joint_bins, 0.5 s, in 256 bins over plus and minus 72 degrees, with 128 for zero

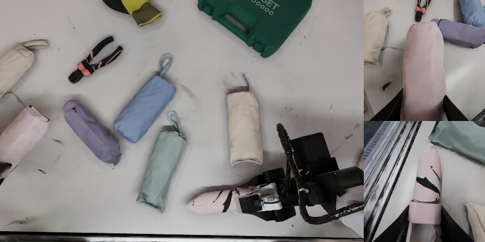R joints 14 80 26 -34 -42 -88, 135 -153 26, -16 66 -74, 97 22 -1, 52. L joints 45 73 37 -48 34 77, 211 383 81, 49 -33 -81, -56 -83 -1, 50. Camera 160 -4 737, 21 0 -98, 1 -100 0

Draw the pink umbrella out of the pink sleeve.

128 127 128 128 129 129 28 128 136 120 144 128 129 26
